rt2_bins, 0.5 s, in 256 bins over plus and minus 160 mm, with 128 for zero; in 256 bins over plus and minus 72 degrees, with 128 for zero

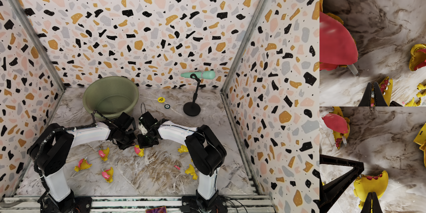R 270 -12 50, 7 42 -90, 34 -86 -37, 1. L 292 37 31, 17 -37 -91, 42 -81 41, 3. Camera -161 -72 876, 65 -4 -76, -2 -100 3

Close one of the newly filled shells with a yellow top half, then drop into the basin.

0 131 129 124 128 128 128 251 129 129 128 128 128 128 255
